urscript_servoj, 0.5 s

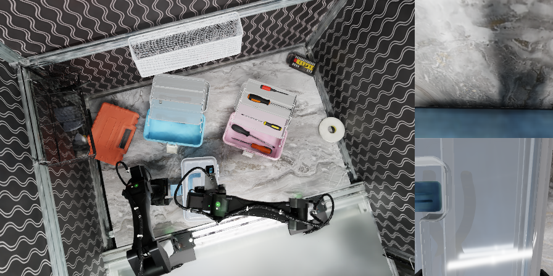R joints 69 117 104 -66 15 79, 193 86 127, 29 6 -95, -18 -98 -12, 78. L joints 4 90 55 -64 25 -73, 227 249 80, -9 -43 -90, 98 -19 -1, 59. Camera 212 85 1246, 17 -4 -98, -26 -97 0
servoj([1.2125, 2.0502, 1.8066, -1.1584, 0.2558, 1.3872]) # right
rq_move(42) # right
servoj([0.0707, 1.5641, 0.9667, -1.1209, 0.4449, -1.2673]) # left
rq_move(92) # left

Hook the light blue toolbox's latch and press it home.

rq_move(48) # right
servoj([0.0431, 1.5530, 0.9575, -1.1083, 0.4778, -1.2997]) # left
rq_move(106) # left
